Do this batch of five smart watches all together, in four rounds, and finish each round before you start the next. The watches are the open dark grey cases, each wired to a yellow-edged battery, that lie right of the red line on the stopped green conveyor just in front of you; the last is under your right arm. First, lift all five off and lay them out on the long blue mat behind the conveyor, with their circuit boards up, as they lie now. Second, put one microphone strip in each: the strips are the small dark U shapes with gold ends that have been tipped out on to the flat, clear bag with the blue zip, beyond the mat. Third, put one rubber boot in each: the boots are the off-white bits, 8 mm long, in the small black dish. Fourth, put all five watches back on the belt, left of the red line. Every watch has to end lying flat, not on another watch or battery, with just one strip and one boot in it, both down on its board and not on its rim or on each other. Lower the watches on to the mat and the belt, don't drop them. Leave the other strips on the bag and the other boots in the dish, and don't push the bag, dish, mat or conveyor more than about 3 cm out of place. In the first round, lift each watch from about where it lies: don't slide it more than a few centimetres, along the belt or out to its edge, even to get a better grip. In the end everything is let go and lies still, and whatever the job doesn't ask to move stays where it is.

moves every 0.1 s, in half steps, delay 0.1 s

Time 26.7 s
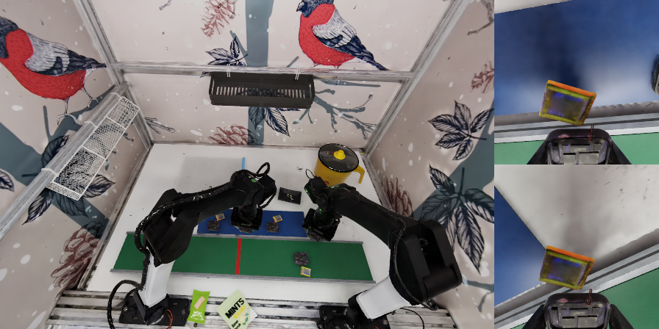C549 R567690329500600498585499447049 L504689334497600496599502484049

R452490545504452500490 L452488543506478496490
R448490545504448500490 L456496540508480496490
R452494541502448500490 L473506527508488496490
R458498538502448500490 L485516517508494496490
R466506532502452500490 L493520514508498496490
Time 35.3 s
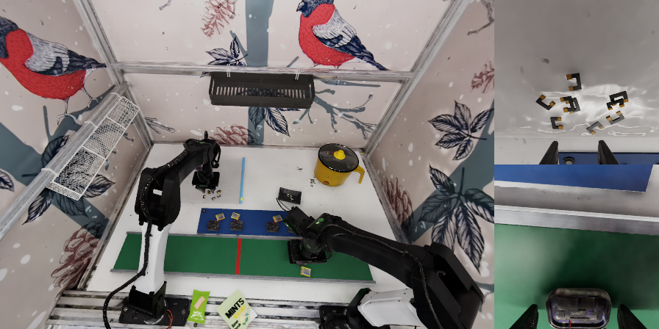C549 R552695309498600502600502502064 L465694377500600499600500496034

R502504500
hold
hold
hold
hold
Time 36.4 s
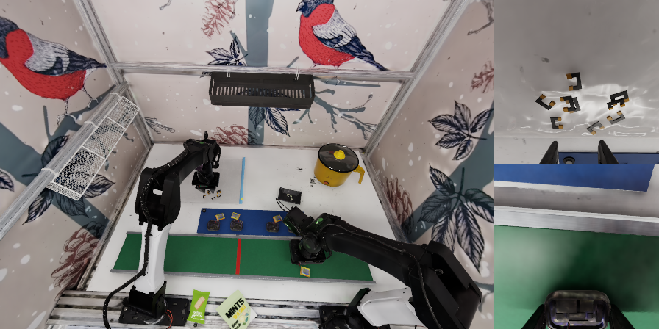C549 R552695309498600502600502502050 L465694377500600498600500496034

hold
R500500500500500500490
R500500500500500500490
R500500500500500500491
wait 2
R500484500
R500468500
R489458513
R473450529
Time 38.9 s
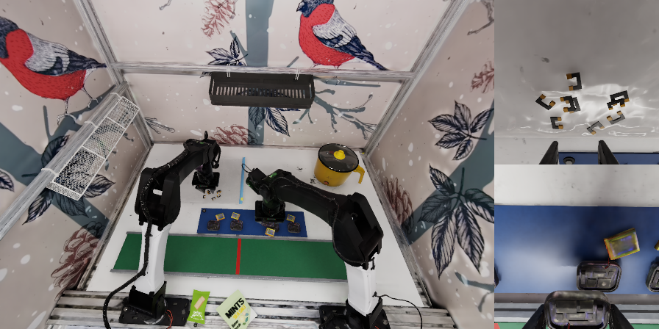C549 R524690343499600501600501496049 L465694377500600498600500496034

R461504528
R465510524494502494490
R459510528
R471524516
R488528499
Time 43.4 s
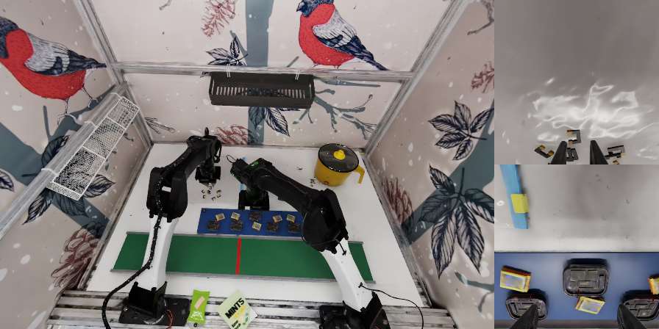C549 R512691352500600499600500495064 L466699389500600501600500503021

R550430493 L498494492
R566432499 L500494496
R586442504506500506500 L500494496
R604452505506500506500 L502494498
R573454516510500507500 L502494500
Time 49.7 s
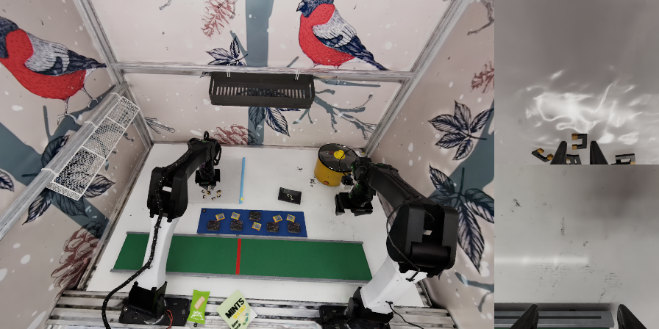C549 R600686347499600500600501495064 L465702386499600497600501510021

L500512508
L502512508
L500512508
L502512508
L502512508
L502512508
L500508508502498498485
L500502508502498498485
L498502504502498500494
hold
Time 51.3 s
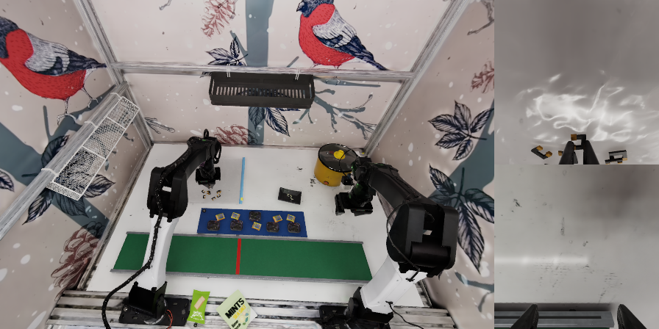C549 R600686347499600500600501495064 L465700388500600499599500511010

L519464489
L521472489
L521478487
L522480491
L520480493
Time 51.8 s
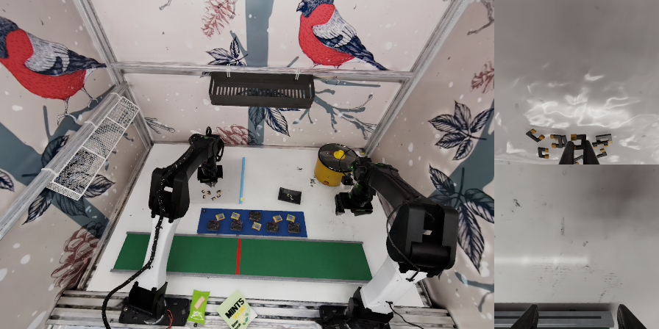C549 R600686347499600500600501495064 L468697387500600499599500511010

L514480495
L508482498
L504484498
L502484498
L502484498
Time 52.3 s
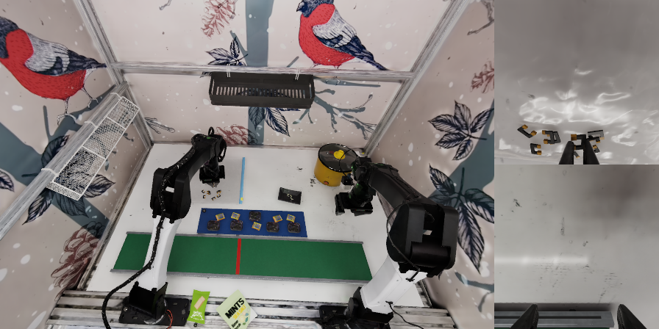C549 R600686347499600500600501495064 L470696386500600499599500511010

L502484500
L502486500
L502492500
hold
hold
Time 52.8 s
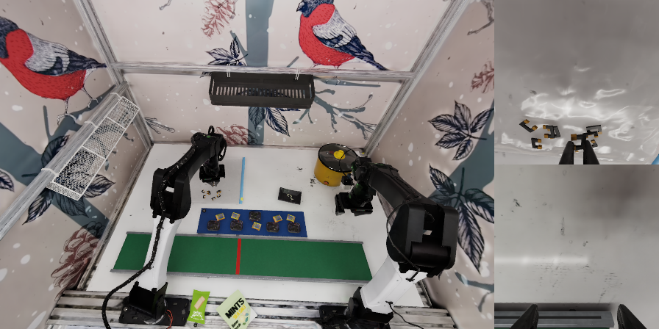C549 R600686347499600500600501495064 L471694386500600499599500512010

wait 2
L500486500
L500472500
L508464496
L518464491
L541476472
L562484461498504500490
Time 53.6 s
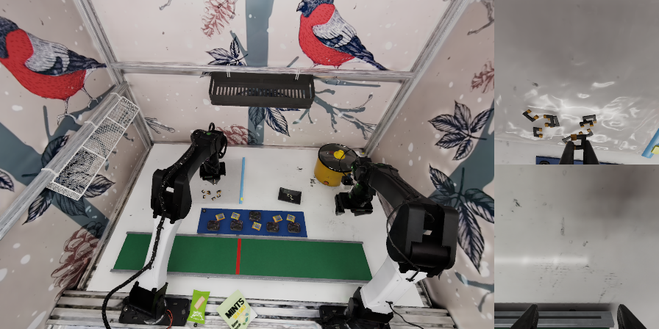C549 R600686347499600500600501495064 L473690385500600499599500512010

L566488459
L568496454498502500504
L566504455498500500500
L568506454
L548506469500498500490
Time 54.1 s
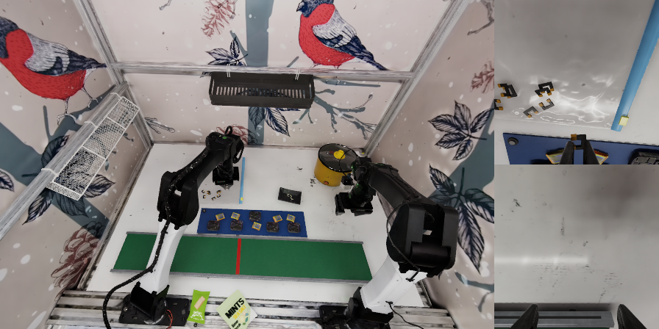C549 R600686347499600500600501495064 L488688375499600498600501507010

L553504471
L557502471502498498504
L566502464502500498500
L551502473
L557502471502500498490
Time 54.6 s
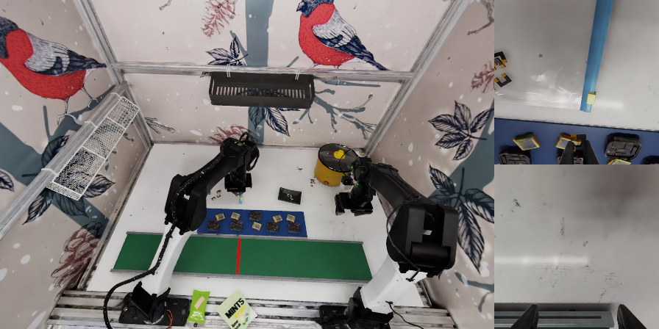C549 R600686347499600500600501495064 L499688369499600498600501506010

L561502471
L570502466502500498504
L555504477
L556512469
L556526463494498504490
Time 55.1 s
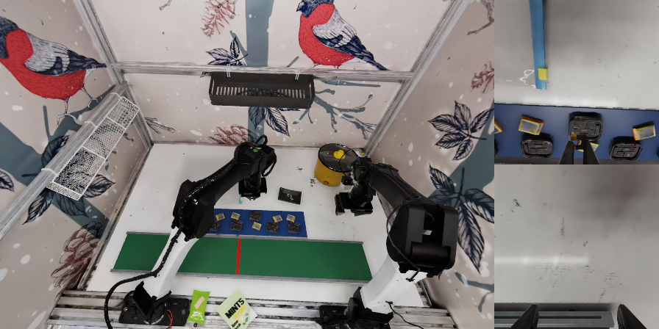C549 R600686347499600500600501495064 L514684361503600502600497502010

L564532459492498506490
L544540468492498508504
L546544460492500508500
L546542458492500506500
L562538459496500504490
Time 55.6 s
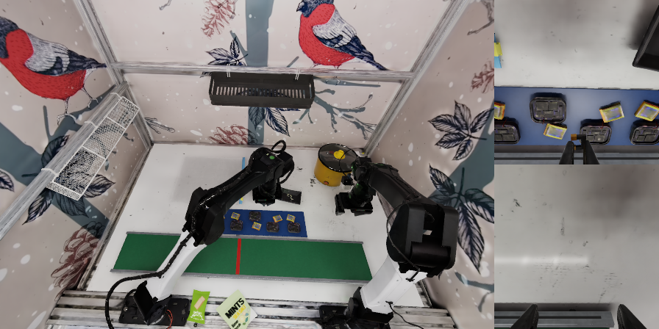C549 R600686347499600500600501495064 L525683355504600503600496501010

L545538472
L548542463496500502504
L548542459498500500500
L564542459502500496500
L551542473500498498490
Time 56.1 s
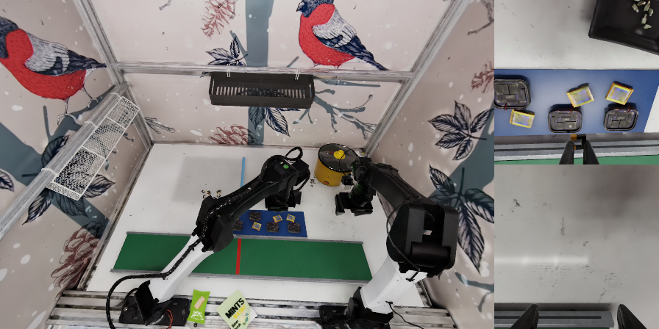C549 R600686347499600500600501495064 L536683347506600504600494499010

L557544473502500494490
L555550481504500494504
L549556479502500494500
L547550486504500494500
L543544488504500494490
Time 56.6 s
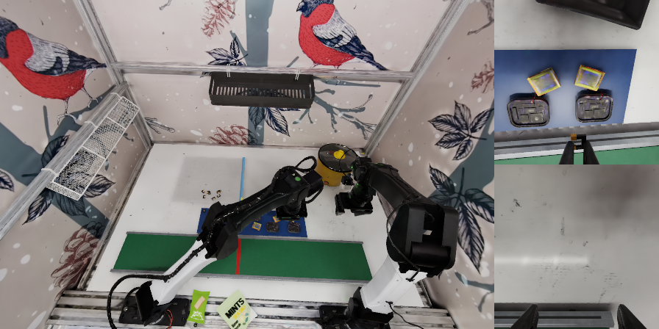C549 R600686347499600500600501495064 L546686340511599506599489497010

L534532496504500494490
L522542503502498498504
L512548505
L508552506498500502500
L506556504498500502490
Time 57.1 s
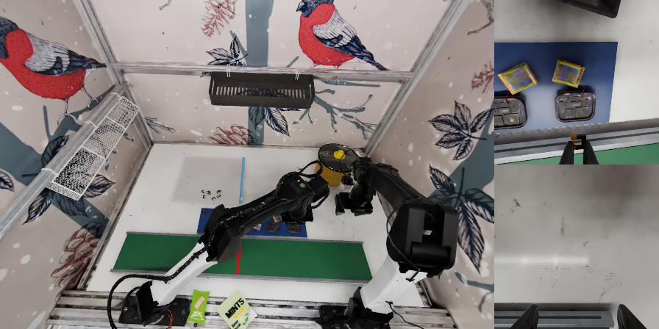C549 R600686347499600500600501495064 L551688338515599508599485496010

L508558504
L508556502498502502504
L512544503
L510542501
L508538500500502502490
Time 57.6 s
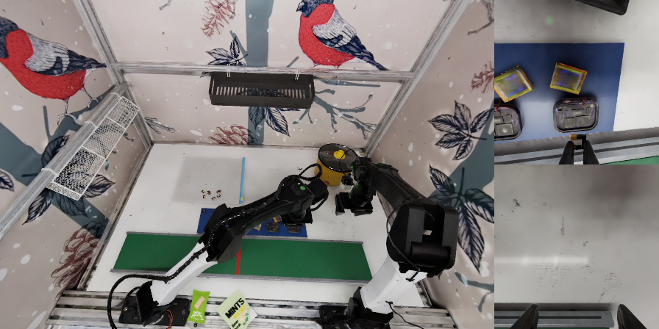C549 R600686347499600500600501495064 L552692339515599508599485496010

L506538500
L504536500498500502504
L502536502
L500536502
L500530502498500502490
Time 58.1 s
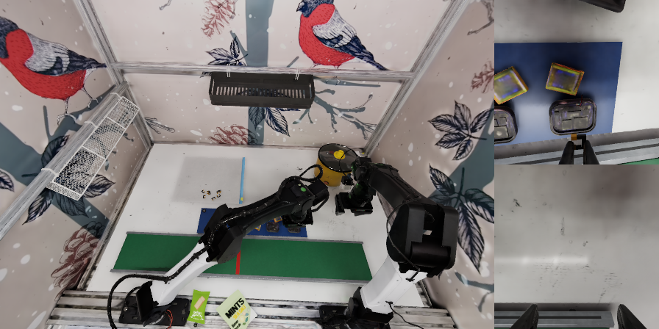C549 R600686347499600500600501495064 L552693338515598508599485496010

L500526502
L500518502498500502504
L498516500
L498508500
L500500500500500500490
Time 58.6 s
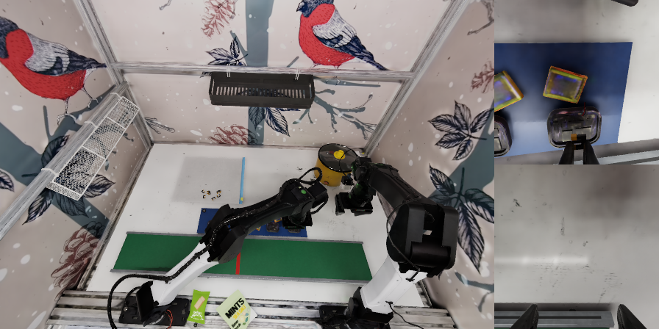C549 R600686347499600500600501495064 L552697338514599508599486496010

L500496500
L502494500500500500504
L500496500
L500494500
L498496498500500500490
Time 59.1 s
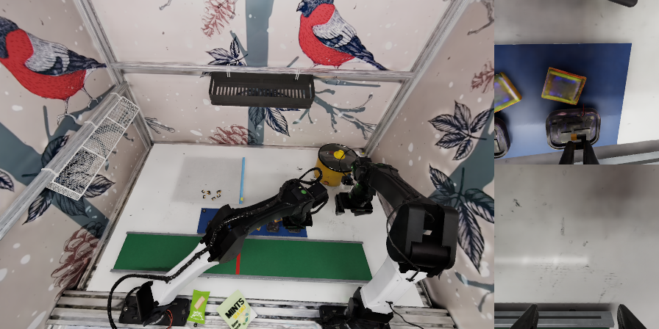C549 R600686347499600500600501495064 L553697339514599508599486496010

L498496498
L498498498500500500504
hold
hold
L498498500500500500490
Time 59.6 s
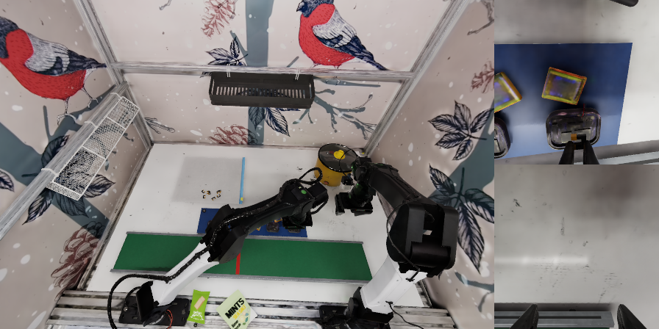C549 R600686347499600500600501495064 L552697338514599508599486496010

L500494500
L502492500500500498504
L502494500
L506498500502502498500
L510502499502504498490
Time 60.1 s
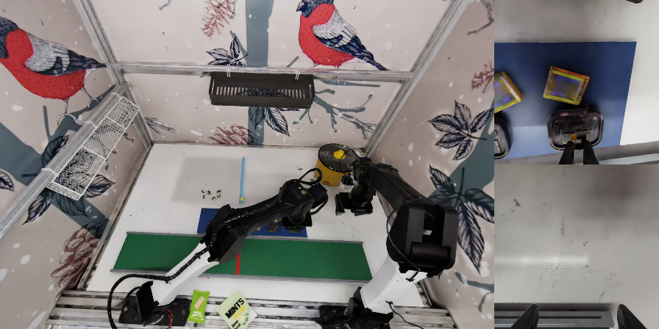C549 R600686347499600500600501495064 L552697338514599507599487496010

L514506499502504496490
L514506499502504496504
L514510499
L510514497
L508516498502504498490
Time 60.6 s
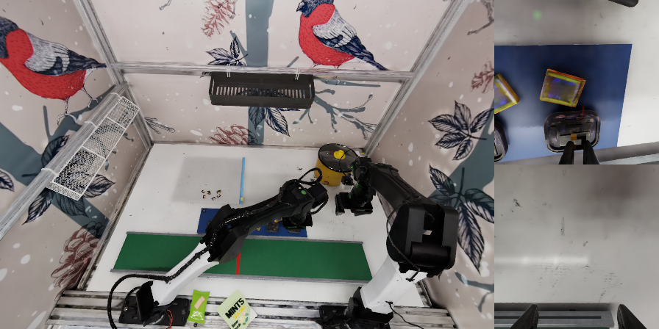C549 R600686347499600500600501495064 L553697339515599508599485496010

L508516496
L510506497502504498504
L512496499
L512496499
L512496499502504496490
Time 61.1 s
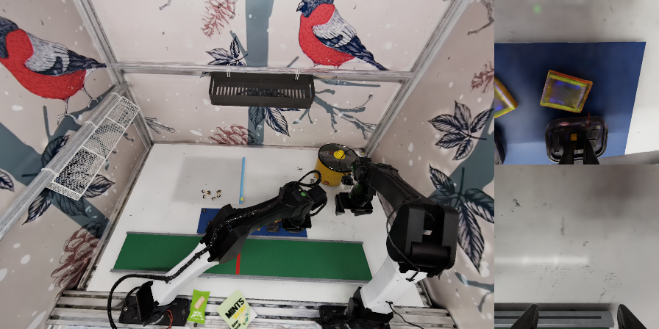C549 R600686347499600500600501495064 L552700338514599507599487496010

L512496499
L512496499502504496504
L512496499
L512496499
L510496501502500496490
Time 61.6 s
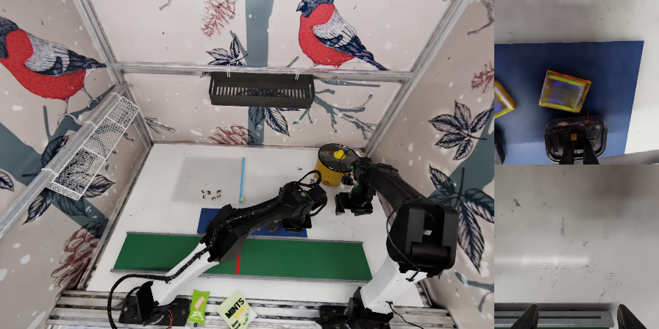C549 R600686347499600500600501495064 L553700338515599508599486494010

L504496500
L498498504500498500504
L494500504
L494500502
L494502500498498502490
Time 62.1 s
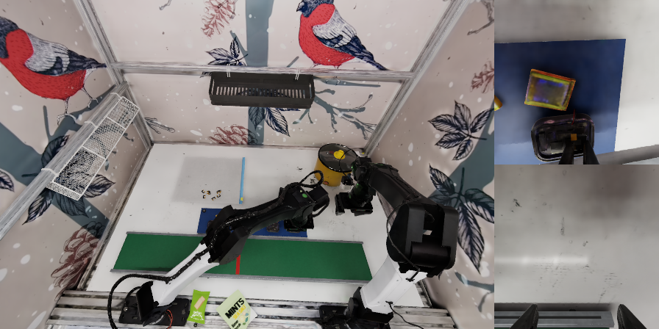C549 R600686347499600500600501495064 L555699338516598509599484493010

L494502500
L494502498498500502504
L494502498
L496502498
L496502498498500502490
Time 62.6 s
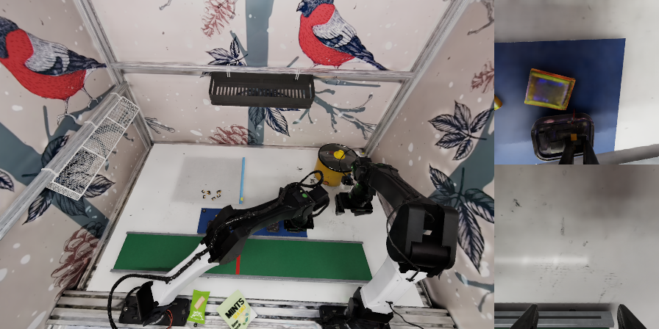C549 R600686347499600500600501495064 L555699338516598508599484493010

hold
L498504500500500502504
L498506500
L498504500
L498504500500500500490
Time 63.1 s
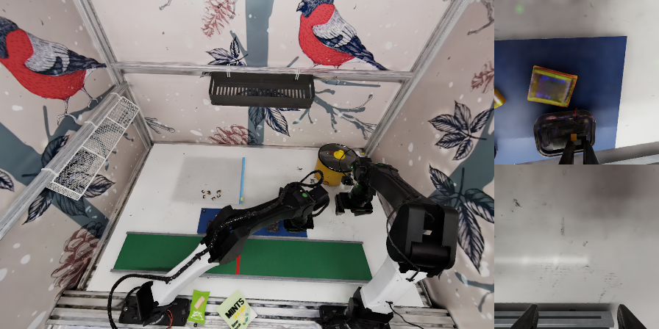C549 R600686347499600500600501495064 L554699337516598508599485493010

L498506500
L498506500500500502514
L500504500500500500506
L500504502
hold
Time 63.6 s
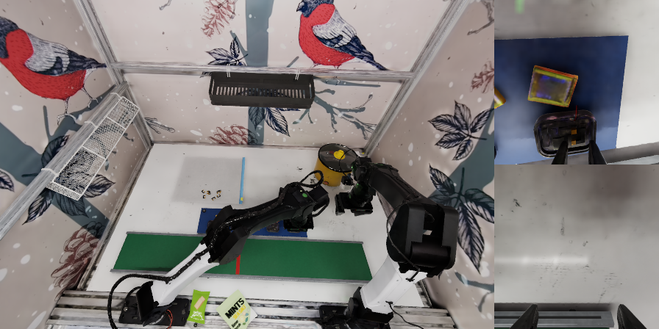C549 R600686347499600500600501495064 L554699337516598508599485493016

hold
hold
hold
L500484502
L500466500
